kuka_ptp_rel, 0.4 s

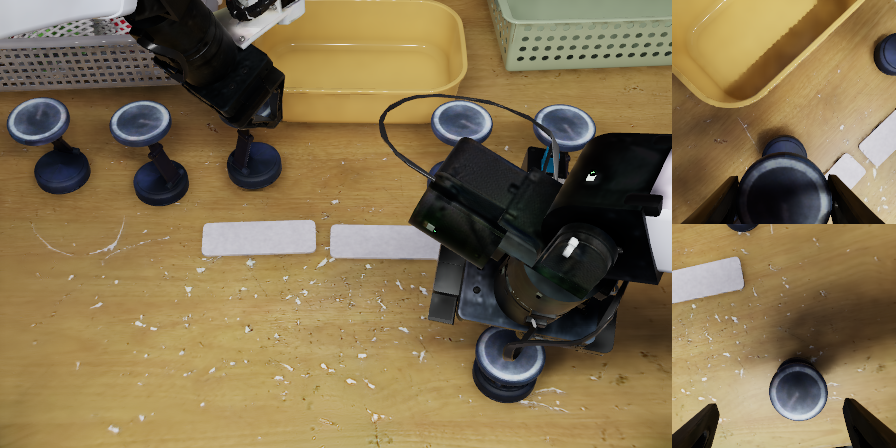R joints 59 66 41 -51 20 68, 157 -151 97, 40 1 -92, -18 -98 -9, 88. L joints -27 109 83 -38 9 16, 395 77 111, 32 -32 -89, -70 -71 1, 61. Camera -258 -1 726, 63 -1 -78, -1 -100 0

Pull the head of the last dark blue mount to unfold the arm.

R: PTP_REL {A1 0.68, A2 1.23, A3 0.18, A4 -0.43, A5 0.66, A6 0.92}
R: GRIP(88.5)
L: PTP_REL {A1 0.17, A2 0.32, A3 0.32, A4 -0.35, A5 0.33, A6 0.43}
L: GRIP(20.6)
